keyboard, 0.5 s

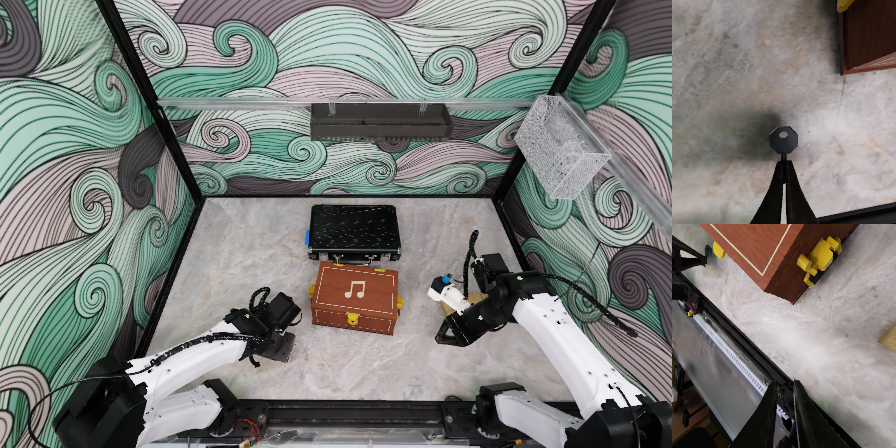R 241 729 284, -50 87 -2, 74 44 51, 19. L -151 833 300, 6 97 25, 96 1 -27, 5. Camera 871, 0 76 65, 100 0 0

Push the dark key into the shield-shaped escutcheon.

L> d12 r9 i5 e10 l2 x5
